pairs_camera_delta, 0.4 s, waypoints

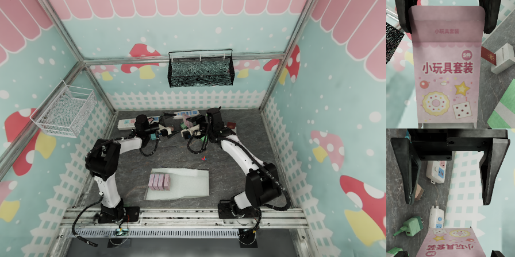R -19 -19 849, -73 -15 66, -16 -91 -39, 62. L -98 -29 912, 96 -23 15, 16 91 39, 92. Camera 922, -2 -60 -80

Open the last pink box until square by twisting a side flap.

R: position x=+0 y=+0 z=+0 grip=-4 | L: position x=+35 y=-10 z=-4 rotation rx=-0.8 ry=-1.0 rz=-0.7 grip=+1
